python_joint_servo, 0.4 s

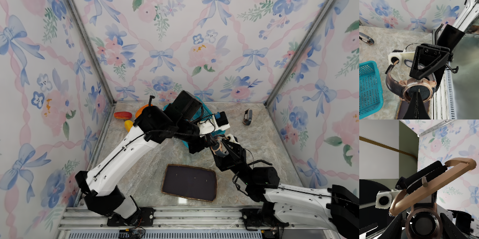R joints 56 62 19 80 -4 110, 165 -41 378, 39 70 59, 2 64 -77, 50. L joints -51 87 115 -73 28 21, 163 -18 396, 4 -78 -62, -100 -8 4, 0. Camera -125 106 871, 63 -2 -77, 0 -100 2
right.servo_j([0.971, 1.077, 0.326, 1.392, -0.073, 1.917])
right.gripper.move(0.050)
left.servo_j([-0.883, 1.522, 2.006, -1.272, 0.483, 0.375])
left.gripper.move(0.000)

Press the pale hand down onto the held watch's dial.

right.servo_j([0.971, 1.077, 0.327, 1.392, -0.073, 1.917])
right.gripper.move(0.045)
left.servo_j([-0.895, 1.522, 1.998, -1.260, 0.479, 0.368])
